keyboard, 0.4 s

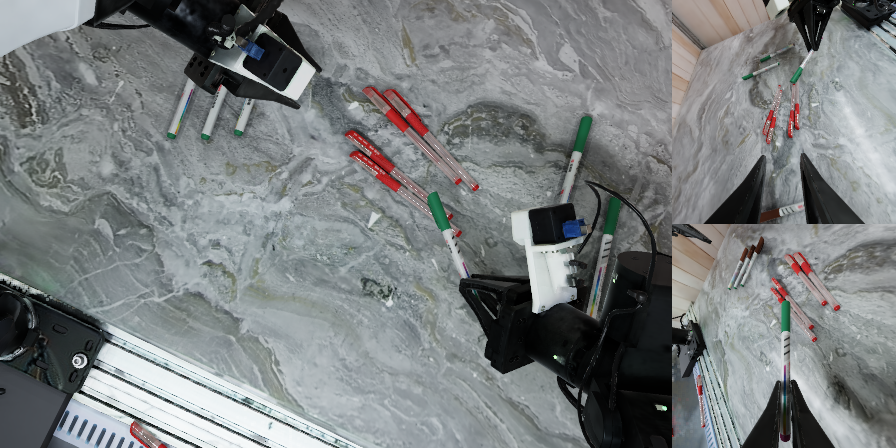R 138 677 35, -56 69 46, 83 51 24, 9. L -37 619 227, 73 62 -30, -54 25 -80, 34. Camera 746, 0 99 14, 100 0 0

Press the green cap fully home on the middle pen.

R> a31 f4 s15 k2 q8 j6 x9 L> d2 f14 s56 e7
